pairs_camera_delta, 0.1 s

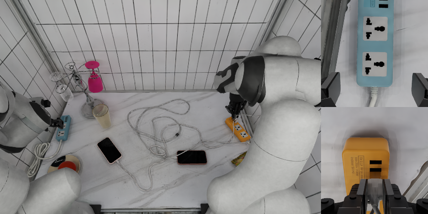R 419 45 1014, 15 84 53, 91 -32 26, 14. L -544 107 923, -3 41 91, 99 -13 9, 65. Camera 892, -1 -63 -78

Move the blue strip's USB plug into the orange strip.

R: position x=-1 y=-3 z=+4 rotation rx=+0.0 ry=-0.2 rz=+0.1 grip=-14 | L: position x=+4 y=+2 z=-30 rotation rx=-0.4 ry=-0.4 rz=+0.1 grip=+1
